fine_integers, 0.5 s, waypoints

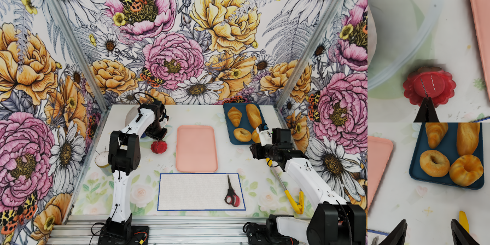R 339 -295 139, 66 11 -75, 17 -99 0, 59. L 443 194 61, 4 -5 -100, -43 -90 2, 1. Camera -131 53 886, 65 0 -76, 0 -100 -1
33919,-29487,13946,-28711,-2413,-10943,5874,44279,19421,6133,30294,-6816,764,141

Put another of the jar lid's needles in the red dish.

33919,-29486,13942,-28717,-2415,-10931,5962,43816,19958,3500,30676,-6919,-26,0
